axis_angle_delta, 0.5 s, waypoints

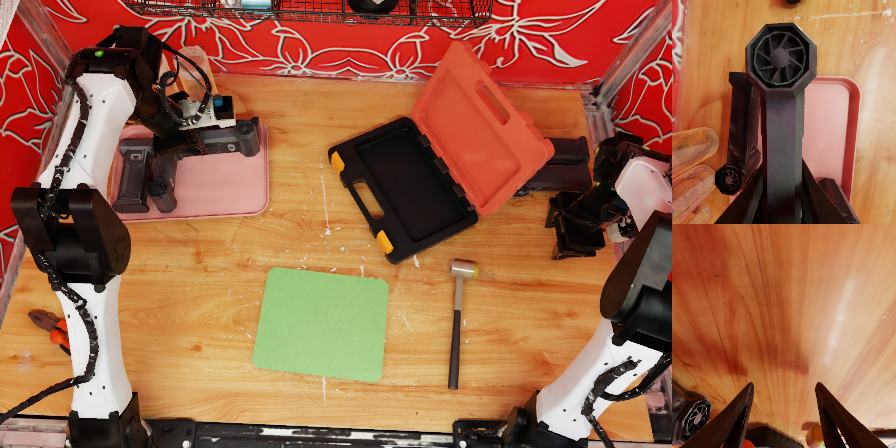R 345 -420 25, -3 11 -99, -100 3 3, 63. L 501 232 96, 13 -36 -92, -99 -12 -9, 31. Camera -2 -4 852, 41 -1 -91, 0 -100 2

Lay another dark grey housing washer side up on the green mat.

right position: -4.1 2.9 6.0; rotation: 0.27 -0.60 0.75 5.3; gripper: 6.3
left position: -6.9 -7.6 1.2; rotation: -0.60 0.53 0.59 26.2; gripper: 0.0
